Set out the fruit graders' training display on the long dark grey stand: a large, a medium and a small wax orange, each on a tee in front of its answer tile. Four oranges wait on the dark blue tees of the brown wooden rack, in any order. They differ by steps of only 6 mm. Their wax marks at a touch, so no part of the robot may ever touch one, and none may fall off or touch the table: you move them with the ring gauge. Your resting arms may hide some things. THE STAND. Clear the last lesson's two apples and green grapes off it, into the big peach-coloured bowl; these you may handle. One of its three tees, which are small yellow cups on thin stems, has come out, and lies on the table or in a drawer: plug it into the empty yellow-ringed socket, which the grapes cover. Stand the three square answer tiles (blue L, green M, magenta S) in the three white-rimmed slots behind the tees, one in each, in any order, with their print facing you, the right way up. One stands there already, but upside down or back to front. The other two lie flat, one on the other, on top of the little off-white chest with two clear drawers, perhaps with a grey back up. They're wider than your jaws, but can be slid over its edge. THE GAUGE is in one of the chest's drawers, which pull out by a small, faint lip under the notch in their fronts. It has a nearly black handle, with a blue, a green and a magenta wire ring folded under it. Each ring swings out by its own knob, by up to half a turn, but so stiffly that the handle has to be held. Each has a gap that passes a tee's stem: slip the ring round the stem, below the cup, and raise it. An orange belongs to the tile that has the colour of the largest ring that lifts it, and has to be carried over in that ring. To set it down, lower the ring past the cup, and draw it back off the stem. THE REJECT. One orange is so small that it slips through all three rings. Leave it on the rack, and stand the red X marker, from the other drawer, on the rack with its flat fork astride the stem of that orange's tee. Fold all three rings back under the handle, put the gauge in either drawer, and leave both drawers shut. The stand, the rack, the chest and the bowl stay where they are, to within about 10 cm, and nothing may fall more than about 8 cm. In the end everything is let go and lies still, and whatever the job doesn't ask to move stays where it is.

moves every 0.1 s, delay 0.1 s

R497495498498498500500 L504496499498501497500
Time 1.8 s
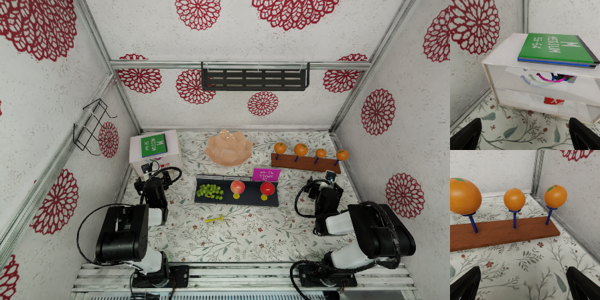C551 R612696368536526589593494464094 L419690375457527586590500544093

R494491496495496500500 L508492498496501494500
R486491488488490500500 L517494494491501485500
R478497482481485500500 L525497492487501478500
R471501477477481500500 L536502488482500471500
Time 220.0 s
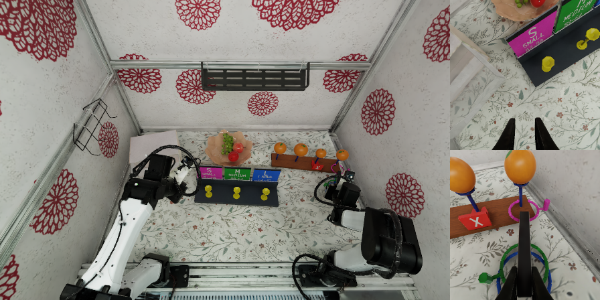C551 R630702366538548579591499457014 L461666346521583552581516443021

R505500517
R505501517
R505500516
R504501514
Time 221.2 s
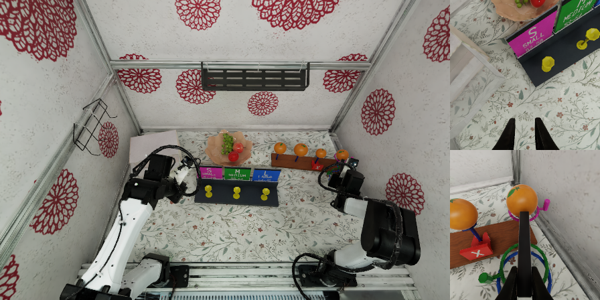C551 R634695377538545581591499458014 L461666346521583552581516443021

R497487494496499503490
R497487494496499503490
R497484495498499502490
R497482496
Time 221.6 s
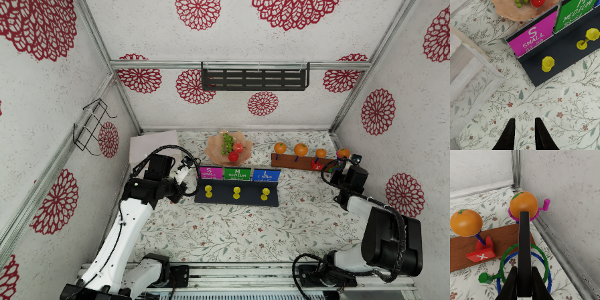C551 R634689377538546580591499458014 L461666346521583552581516443021

R497485496
R497488497
R498493497
R498495497
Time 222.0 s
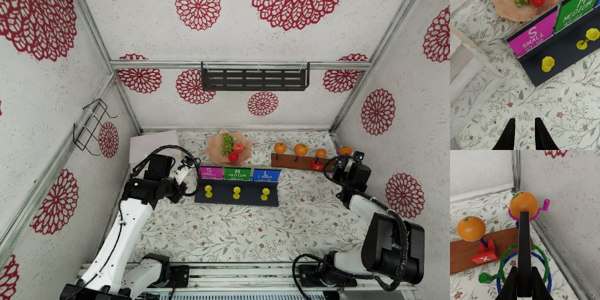C551 R634684376538546580591499458014 L461666346521583552581516443021

R498496497
R498495498
R498493499
R498493499
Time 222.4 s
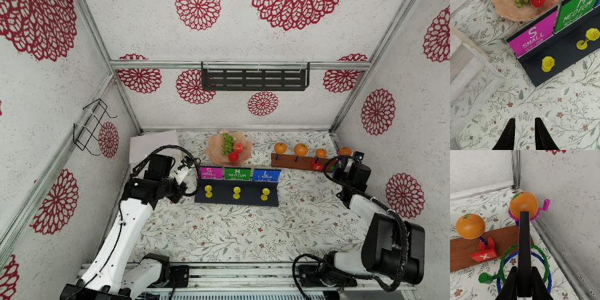C551 R634685376538548579591499458014 L461666346521583552581516443021

R498493499
R499496500
hold
hold
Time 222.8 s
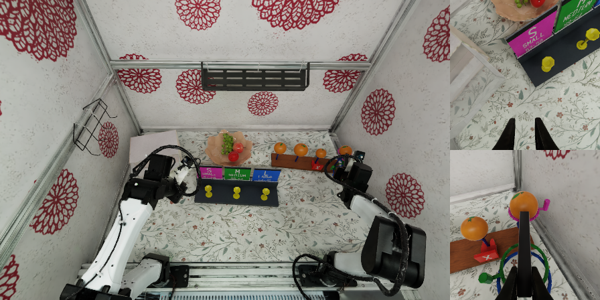C551 R633683376537547580591499459014 L461666346521583552581516443021

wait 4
R499500497
R498499495
R495498489499500501490
R492497483
